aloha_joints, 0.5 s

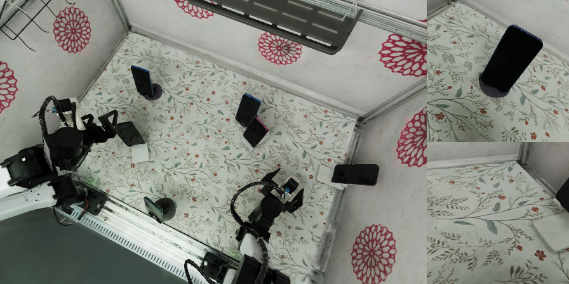R joints -1 91 14 58 18 3, 359 -360 101, 90 -33 -28, -33 -94 5, 93. L joints -31 45 36 -25 -40 -45, 269 268 225, 88 22 -43, 38 -86 34, 93. Camera 161 -170 853, 27 13 -95, 43 -90 0
[-0.538, 0.783, 0.628, -0.445, -0.697, -0.790, 1.00, -0.015, 1.588, 0.242, 1.008, 0.323, 0.053, 1.00]

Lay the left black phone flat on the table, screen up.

[-0.973, 1.024, 0.740, -0.917, -1.038, -1.359, 1.00, -0.015, 1.588, 0.242, 1.008, 0.323, 0.053, 1.00]
